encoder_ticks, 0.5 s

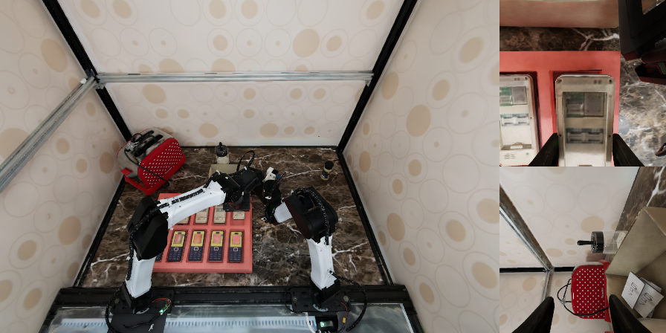R joints 27 119 49 70 -5 90, 465 -52 138, 85 52 0, -1 0 -100, 56. L joints -49 117 99 -56 -10 -47, 318 -20 101, 31 -8 -95, -3 -100 7, 48. Camera -129 -55 885, 64 -1 -77, -1 -100 0
2360,3402,2606,2842,1995,3071,56,1492,3385,3169,1409,1930,1511,48

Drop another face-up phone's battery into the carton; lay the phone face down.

2360,3402,2606,2842,1995,3071,56,1488,3412,3170,1405,1902,1496,37
